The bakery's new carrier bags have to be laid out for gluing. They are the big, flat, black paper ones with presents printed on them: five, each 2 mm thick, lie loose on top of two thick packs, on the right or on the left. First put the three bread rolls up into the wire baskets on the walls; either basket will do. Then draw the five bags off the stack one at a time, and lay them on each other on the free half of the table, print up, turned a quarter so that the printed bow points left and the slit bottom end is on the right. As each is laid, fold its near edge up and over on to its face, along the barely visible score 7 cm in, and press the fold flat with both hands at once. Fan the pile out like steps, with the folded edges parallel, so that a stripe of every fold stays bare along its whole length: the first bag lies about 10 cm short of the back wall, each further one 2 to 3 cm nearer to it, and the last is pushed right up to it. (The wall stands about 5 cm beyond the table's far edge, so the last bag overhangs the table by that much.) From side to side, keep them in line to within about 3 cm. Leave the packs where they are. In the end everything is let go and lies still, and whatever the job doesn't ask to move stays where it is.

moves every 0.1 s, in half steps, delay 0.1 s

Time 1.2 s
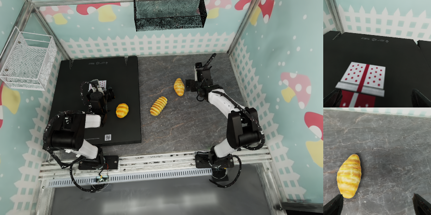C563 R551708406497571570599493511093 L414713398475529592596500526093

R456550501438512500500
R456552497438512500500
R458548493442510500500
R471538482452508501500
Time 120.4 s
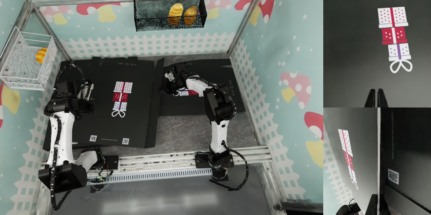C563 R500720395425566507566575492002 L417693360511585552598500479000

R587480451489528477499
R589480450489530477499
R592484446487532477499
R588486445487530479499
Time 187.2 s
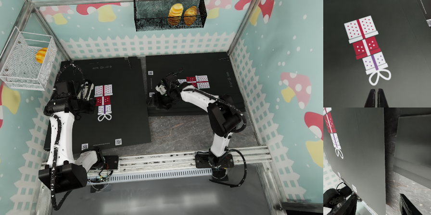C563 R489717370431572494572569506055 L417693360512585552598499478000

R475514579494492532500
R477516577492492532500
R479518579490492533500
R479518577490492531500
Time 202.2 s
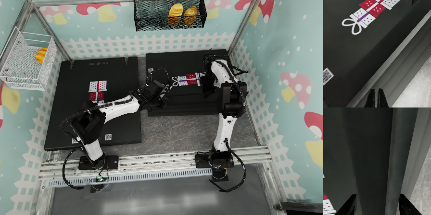C563 R566722394499599489509489401055 L508715381547574548572500430000

R498528566526498500500 L496526526481502519500
R498534562524500500500 L492536524479502521500
R499544552520500499500 L491550519479502521500
R499548546518500499500 L491558517481502519500
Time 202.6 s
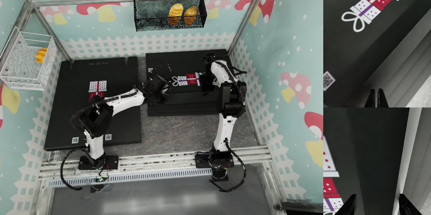C563 R566725400499600498509498400055 L508721387541581542572500431000

R500538538514498501500 L494540508485502513500
R500534536512498501500 L496536502489502509500
R500530532512498499500 L500524502494502506500
R500532526510498499500 L504524506
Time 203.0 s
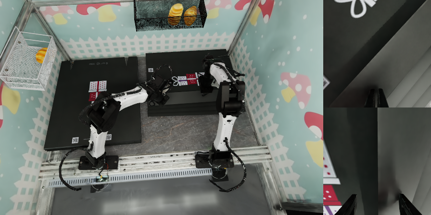C563 R566730402498600501508501400055 L507730388535586536572500430000

R500528524508498499500 L503518508
R500524524508498499500 L505514508
R501522522508498499500 L506510506
R501520520508498499500 L506512502
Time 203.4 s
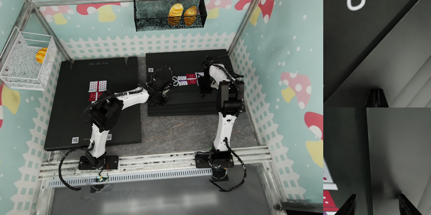C563 R566733402498600501508502400055 L507734389534587535572500430000

R501518518508498499500 L502518500
R501518518508498499500 L498524496
R501518518508498499500 L498528494
R501514520508498499500 L496524496
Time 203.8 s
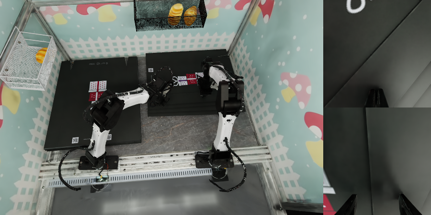C563 R566735402498600502508502400055 L508735390535586536572500430000

R501512520508498499500 L496520494
R503510516506498498500 L495520492494500504500
R503510516506498498500 L493520490494500506500
R501510516 L493520490494500506500
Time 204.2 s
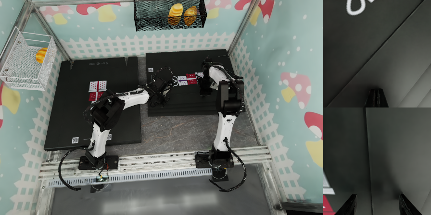C563 R566735402498600502508502400055 L508735391536586537572500430000

R501510516506498498500 L493520490494500506500
R501510516 L493520490494500506500
R503510516 L493520490494500506500
R501510516 L493520490494500506500
R501510516 L493518490494500506500
R501510514 L493518490494500506500
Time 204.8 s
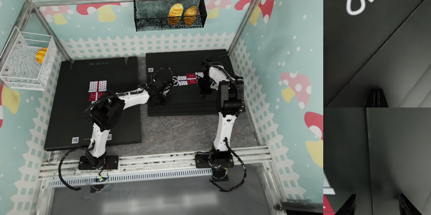C563 R566735402498600502508502400055 L508735391536585537572500430000

R503510514 L493518490494500506500
R503510512 L493518490494500506500
R501510512 L493518490494500506500
R501510512 L493518490494500506500
R501510512 L493518490494500506500
R503510512 L493518490494500506500
R503510512 L493518490494500506500
R501510512 L493518490494500506500
R501510512 L493518490494500506500
R502492506502500500500 L493518490494500506500
R504474502 L493518490494500506500
R504448502 L493518490494500506500
R502420502 L493518490494500506500
R498396500 L496496496498500502500
R495382492500496502500 L500476500500500500500
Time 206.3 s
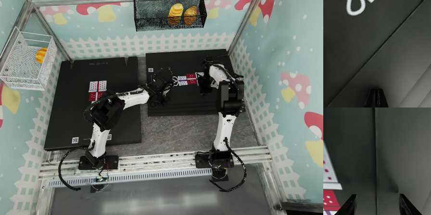C563 R566732404498600505508505400055 L508735391536585537572500430000

R470400466500484504500 L500454500
R445416448501472508500 L500432500
R438430442503470508500 L500424502
R423438443507464512500 L506402506504500496500
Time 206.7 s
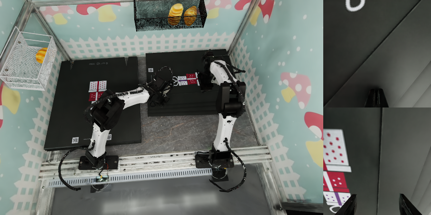C563 R563724403497600505514505401055 L507735389534588534572500430000

R421446447511462513500 L509384511508500493500
R433454454511466513500 L513378515513500489500
R432454462513466515500 L497366510513498489500
R430454466515466515500 L480352503515494487500
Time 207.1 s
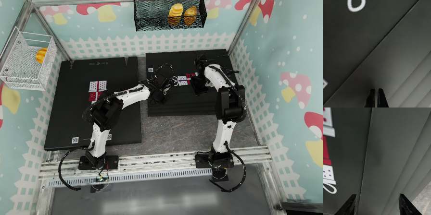C563 R552722395492600505531507405055 L507731389531590531572500430000

R430454464515466515500 L470342502515492487500
R450454473513474513500 L481358509517494485500
R449454477515474513500 L464382502517490487500
R446456475515474513500 L446406493515488489500
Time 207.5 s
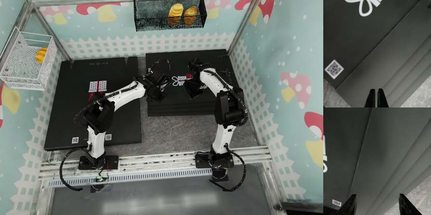C563 R542721390486599506544512411055 L502719388531589532573499432000

R436458464515468513500 L423416481513484491500
R444454470513474513500 L439422490515486491500
R444452472513474515500 L440422492517484489500
R444454472513472515500 L439428490517484489500
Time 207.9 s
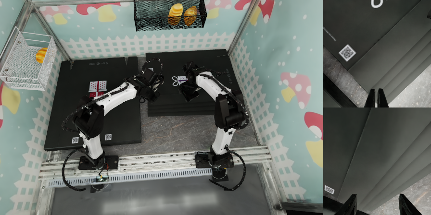C563 R534721386482598508555517418055 L492715384530589534576499435000

R436458464513468515500 L421430485515480491500
R448458471511474513500 L444428496517484489500
R444456470513474515500 L444426496517484489500
R444454470515472515500 L437434490517484491500
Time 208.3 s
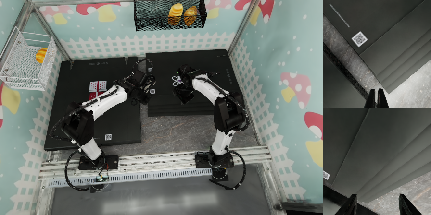C563 R526721382477597508564521426055 L482712381528589536580499440000

R436456464515468517500 L417438481514480493500
R446454473513474515500 L437438488514484493500
R444454472513472517500 L441438488514484493500
R442456472513472517500 L435442486514484493500
